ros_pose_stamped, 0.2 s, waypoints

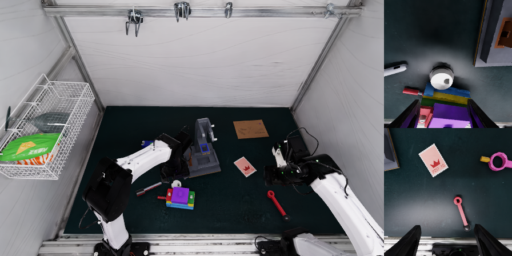R 214 -266 181, 33 1 -94, 1 -100 -1, 73. L 265 112 77, -1 -6 -100, 19 -98 6, 68. Camera -121 56 877, 64 -1 -77, -1 -100 1
right_pose: {position: {x: 0.2142, y: -0.2662, z: 0.1807}, orientation: {x: -0.986, y: -0.005, z: -0.168, w: 0.005}}
right_gripper: {position: 0.0730}
left_pose: {position: {x: 0.2648, y: 0.1123, z: 0.0770}, orientation: {x: 0.995, y: 0.096, z: -0.008, w: 0.029}}
left_gripper: {position: 0.0676}

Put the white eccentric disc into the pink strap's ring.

right_pose: {position: {x: 0.2136, y: -0.2683, z: 0.1796}, orientation: {x: -0.986, y: -0.002, z: -0.169, w: 0.001}}
right_gripper: {position: 0.0739}
left_pose: {position: {x: 0.2653, y: 0.1175, z: 0.0670}, orientation: {x: 0.994, y: 0.105, z: 0.000, w: 0.004}}
left_gripper: {position: 0.0681}
